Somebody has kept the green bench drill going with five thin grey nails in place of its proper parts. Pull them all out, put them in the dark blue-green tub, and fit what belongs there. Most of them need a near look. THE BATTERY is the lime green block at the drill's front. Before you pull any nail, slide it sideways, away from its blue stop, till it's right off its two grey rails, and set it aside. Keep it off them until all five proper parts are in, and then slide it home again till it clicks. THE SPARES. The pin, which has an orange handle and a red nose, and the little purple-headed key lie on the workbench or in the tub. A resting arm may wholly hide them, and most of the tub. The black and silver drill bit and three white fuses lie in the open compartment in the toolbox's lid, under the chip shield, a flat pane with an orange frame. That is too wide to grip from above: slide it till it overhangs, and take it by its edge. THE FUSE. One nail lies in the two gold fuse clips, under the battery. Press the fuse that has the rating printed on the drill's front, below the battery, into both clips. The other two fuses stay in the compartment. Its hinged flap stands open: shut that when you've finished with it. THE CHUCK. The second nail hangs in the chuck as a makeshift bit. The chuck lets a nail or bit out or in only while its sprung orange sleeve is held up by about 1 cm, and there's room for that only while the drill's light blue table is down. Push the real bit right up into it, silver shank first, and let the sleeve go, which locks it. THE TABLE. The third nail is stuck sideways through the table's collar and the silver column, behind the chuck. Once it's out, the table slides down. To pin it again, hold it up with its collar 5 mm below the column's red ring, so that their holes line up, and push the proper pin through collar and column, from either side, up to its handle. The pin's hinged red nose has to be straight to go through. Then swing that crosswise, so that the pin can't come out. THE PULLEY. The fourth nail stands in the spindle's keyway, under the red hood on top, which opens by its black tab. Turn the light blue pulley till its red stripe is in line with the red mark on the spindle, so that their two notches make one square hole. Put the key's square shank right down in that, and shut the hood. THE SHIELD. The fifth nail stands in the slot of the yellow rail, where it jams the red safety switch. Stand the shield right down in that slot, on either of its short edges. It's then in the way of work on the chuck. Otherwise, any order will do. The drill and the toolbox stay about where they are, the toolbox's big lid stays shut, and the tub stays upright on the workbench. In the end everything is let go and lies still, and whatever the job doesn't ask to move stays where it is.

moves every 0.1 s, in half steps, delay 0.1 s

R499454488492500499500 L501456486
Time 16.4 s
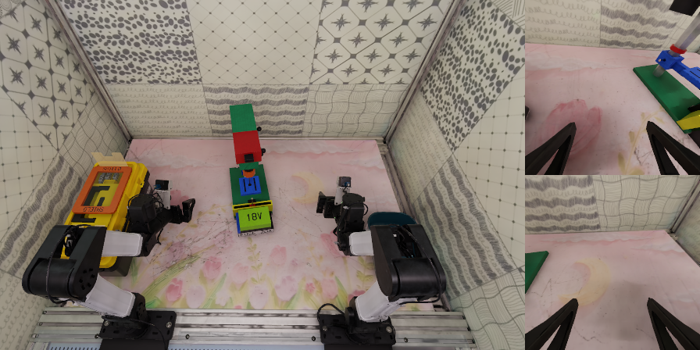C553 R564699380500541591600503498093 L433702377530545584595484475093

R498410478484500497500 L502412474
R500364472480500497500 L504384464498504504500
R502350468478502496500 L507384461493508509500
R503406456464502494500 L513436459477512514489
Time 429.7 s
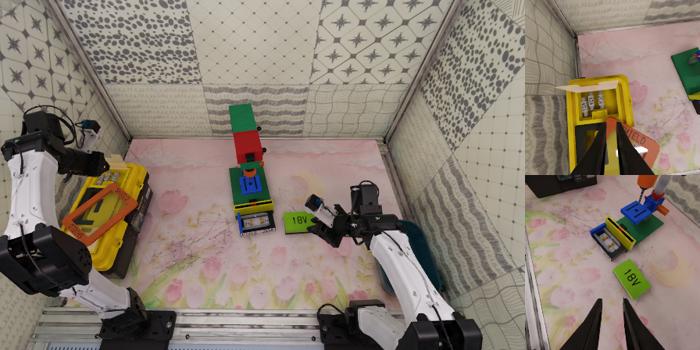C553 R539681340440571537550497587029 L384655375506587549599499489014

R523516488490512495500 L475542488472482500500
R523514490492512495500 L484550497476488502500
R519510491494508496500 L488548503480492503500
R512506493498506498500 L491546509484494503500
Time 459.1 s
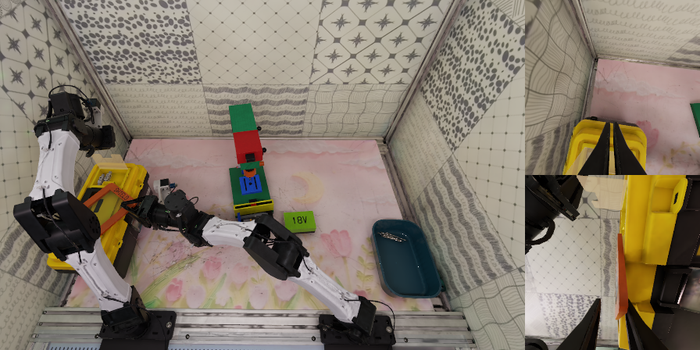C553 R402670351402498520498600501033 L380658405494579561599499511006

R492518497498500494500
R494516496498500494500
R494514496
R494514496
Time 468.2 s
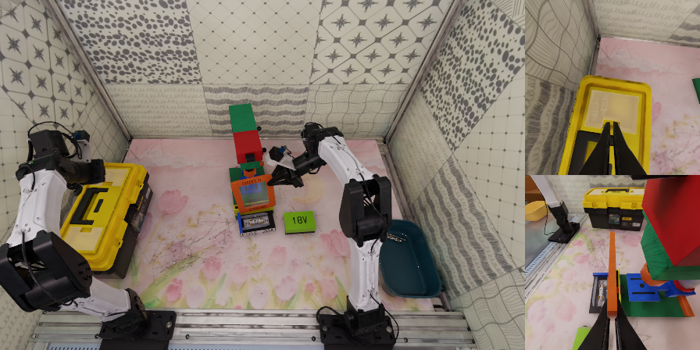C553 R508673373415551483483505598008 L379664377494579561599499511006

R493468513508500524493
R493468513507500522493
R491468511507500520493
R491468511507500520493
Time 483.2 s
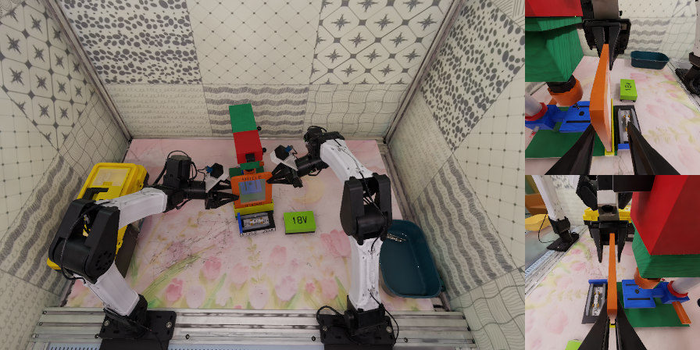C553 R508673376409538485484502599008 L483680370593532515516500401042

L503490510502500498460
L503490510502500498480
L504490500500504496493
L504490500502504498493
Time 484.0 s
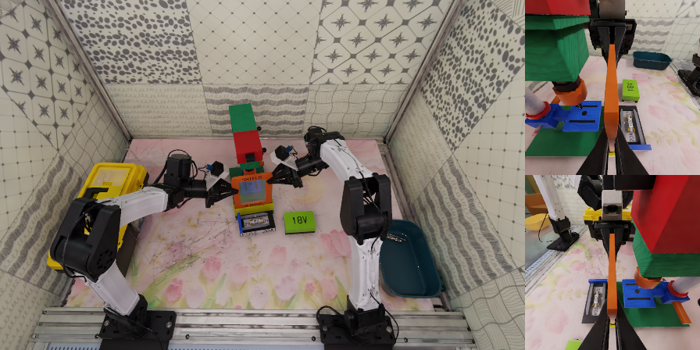C553 R508674376409538484484502599008 L483681371593533516518498402008

R508578497495500478493 L491578489477494514493
R508570495495500478493 L489572487479494513493
R510564495496500478493 L489564487481492511493
R512558495496500478493 L489556485483492509493
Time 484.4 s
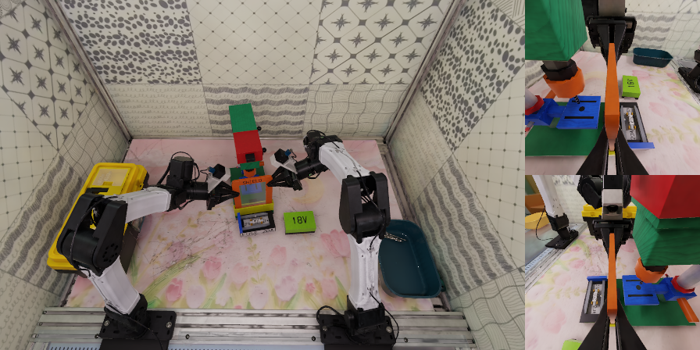C553 R508678376409539484484503599008 L483685372593534515517496402008

R512560495497500480493 L489558485483492509493
R512564495496500478493 L489564485483492509493
R512564495496500478493 L489562485483492511493
R512564495496500478493 L489562485483492511493
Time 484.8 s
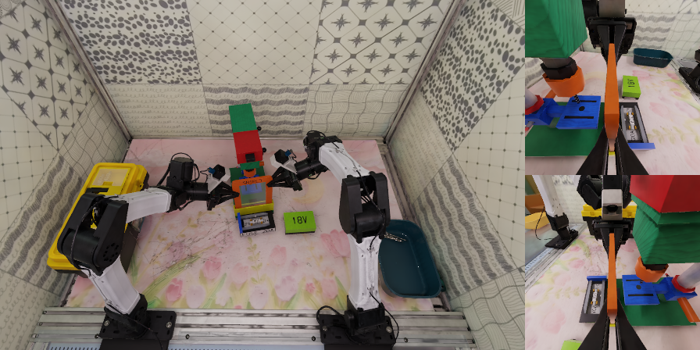C553 R508678376409539484484503599008 L483685372593533515517497402008

R512564493496500478493 L489562485481492511493
R512564493496500478493 L489562485481492511493
R512564493496500478493 L489562485481492511493
R512564493495500478493 L489562485481492513493
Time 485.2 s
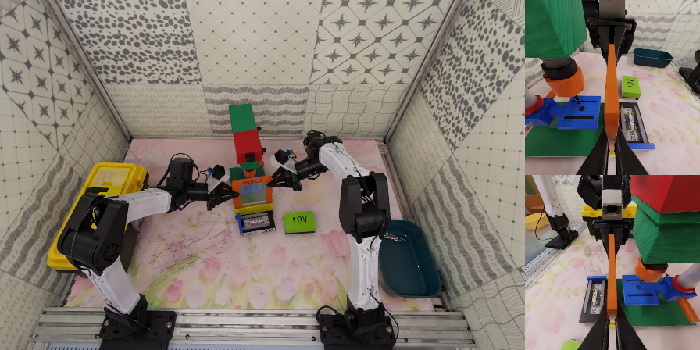C553 R508678376409538484484503599008 L483685372593533515517497402008

R512546495497500484493 L491542487489496509493
R510530497499500488493 L495524490494498504493
R508520497501500492493 L497512492498500502493
R502510498502500496493 L498500494504500500493
R502510496 L498502494
R502510496 L498502494
R502512496 L498502494
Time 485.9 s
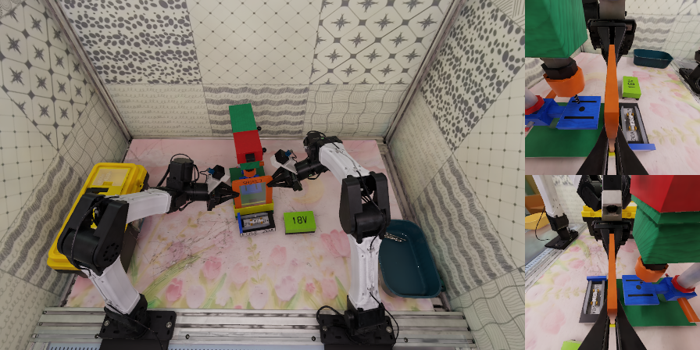C553 R508678376409538484484503599008 L483685372593532516517497402008

R502512496 L498502494
R502512496 L498502494
R502510496 L498502494
R502510496 L498502496
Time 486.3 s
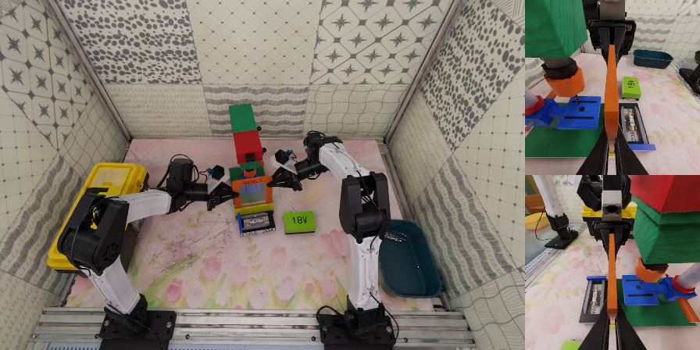C553 R508678376409538485484503599008 L483685371594532516518497402008

R502510498 L498502496
R502510498 L498502496
R502510500 L498502496
R502510500 L498502498
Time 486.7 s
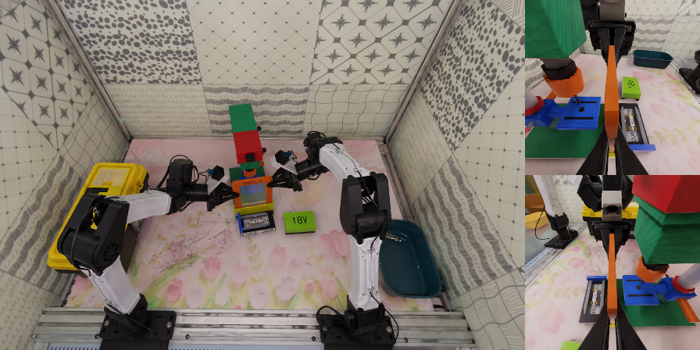C553 R508678376409538485484502599008 L483685371594531516517498402008

R502510500
R502510500
R502510502
R502510502
R502508502
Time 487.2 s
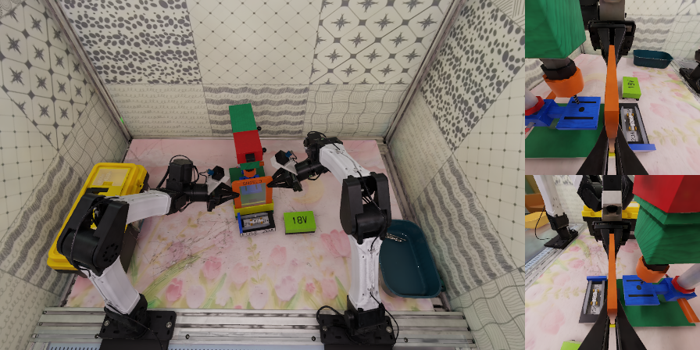C553 R508678376409538485484502599008 L483685371594531516517498402007

R502508502
R502508502
R502508502
R502506502500500498516 L500502498500500500517
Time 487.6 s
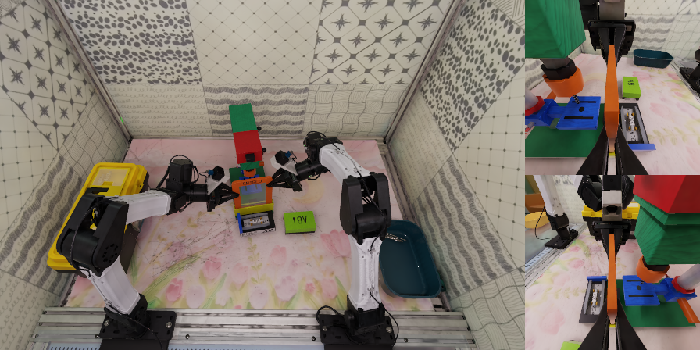C553 R508678376409538485484502599008 L483685371593532516518498402007

R502504502500500498516 L500500500500500500517
R500502500502498500529 L500500500498500498530
R496494498504496506517 L505482510502500494517
R496490498507496510510 L507478514502500494509
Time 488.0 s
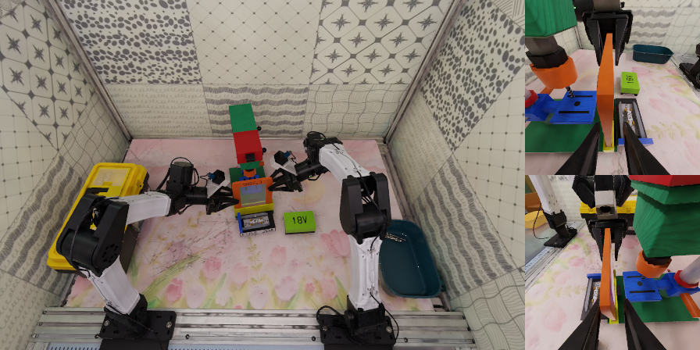C553 R509680376410541485486506599038 L482688369593535515517498401039

R496488498507496510500 L507478514502500494500
R496486498509496509500 L507478512502500494500
R496486498509496509500 L505482510502500494500
R512480501507496510500 L478488500500492500500
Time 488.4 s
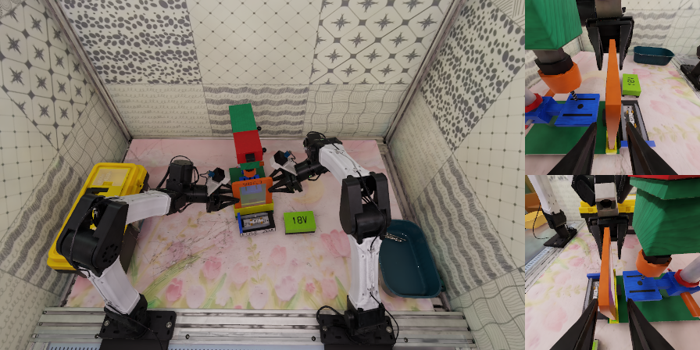C553 R509680376410541485486505599040 L482686371593533516518499402039

R526474504507496510500 L453492493498486504500
R541468507505498508500 L433494485499480510500
R551464509503500508500 L419502484497474514500
R550470499500500504500 L438536468497486512496
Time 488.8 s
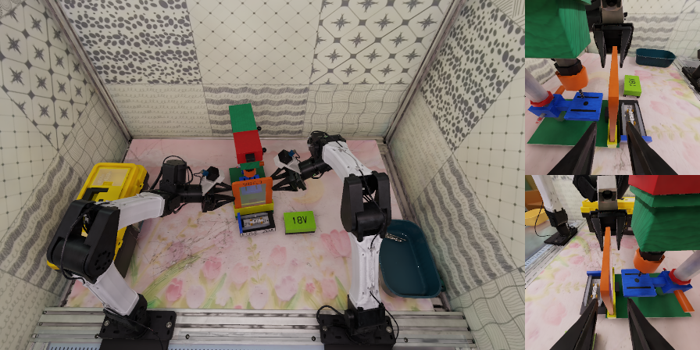C553 R514678378410540486485502599040 L476682370591534523525500403039

R545478491 L459570455495498510500
R541486487 L474592446495506510500
R541500483500498498511 L484592445498512506494
R545512477502500494511 L488588447502516504494
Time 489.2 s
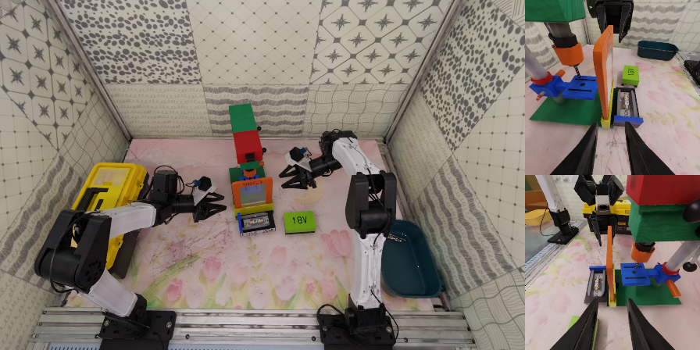C553 R521677378409540486486502599045 L471691363590538523525499403034

R546518473501502490506 L492586448502516502500
R554528462503502486511 L501576458502514500500
R560524462513504483511 L510566469504512498500
R548506471517502485506 L511546481504510498500
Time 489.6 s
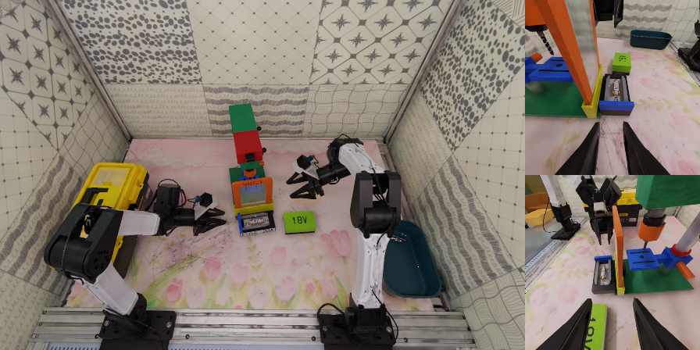C553 R528685372411543486488509599061 L471703357591539517520498402031

R550510474519502483512 L517538487504508498500
R552520474521502483512 L521534489504506500500
R550524470517502483506 L521536487
R556530472517502481513 L511532487
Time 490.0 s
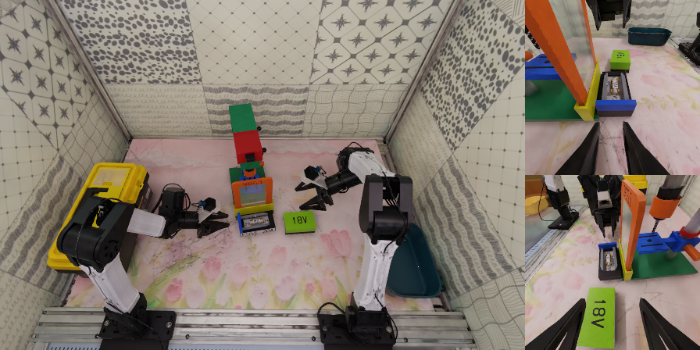C553 R536691367414550489492507599072 L474707357592537515516502401031

R554528476519502481513 L499524490
R552528472517502481506 L495522490494498502500
R537514483515500485500 L495524488492498503500
R525512490515498487500 L495524486492498503500
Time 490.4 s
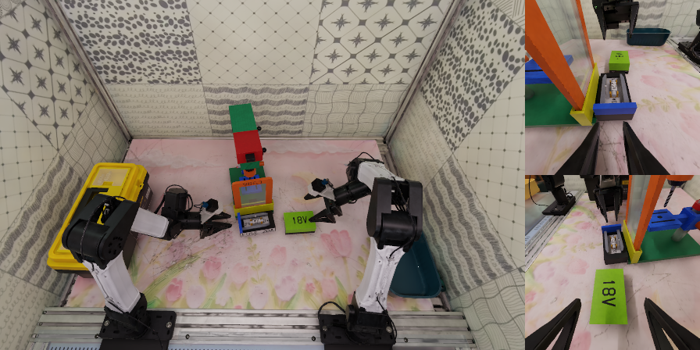C553 R543697362418556493495505600085 L475706357592536516516503401031

R516514493513498489500 L493526484492498505500
R515516489511500491500 L495524486492498505500
R514508495512500493500 L496514494
R508502501512500493500 L498508498
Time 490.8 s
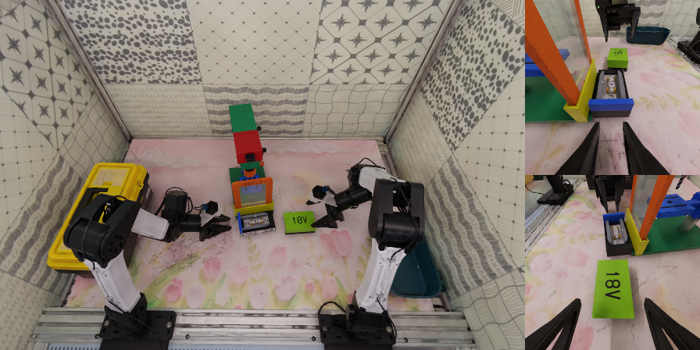C553 R544702360420559493495504600085 L475709356592537515516501401031

R502498504512498495500 L498506498
R498498500508498495500 L498504498
R496500498506498498500
R494502498
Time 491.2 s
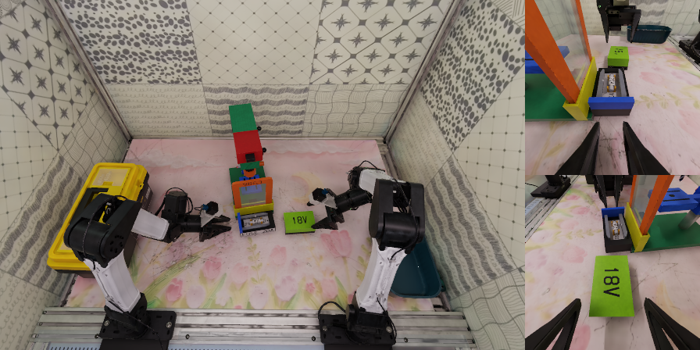C553 R545704361420560495495500600085 L475709356591538516517500401031

R492504497
R494500496
R494496496
R498492498
